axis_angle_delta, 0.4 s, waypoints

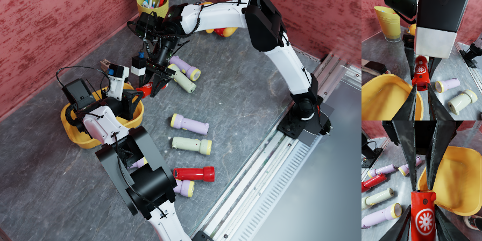R 401 -1 108, -14 78 -61, 99 8 -11, 37. L 400 44 139, 3 -91 -41, -96 -14 24, 17. Camera -27 365 862, 32 -40 -86, -77 -63 0

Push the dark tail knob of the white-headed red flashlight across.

right position: 0.1 0.0 -0.1; rotation: -0.93 -0.22 -0.30 0.2; gripper: 0.0
left position: 1.7 -0.6 -1.3; rotation: 0.49 -0.40 0.78 3.2; gripper: 1.7
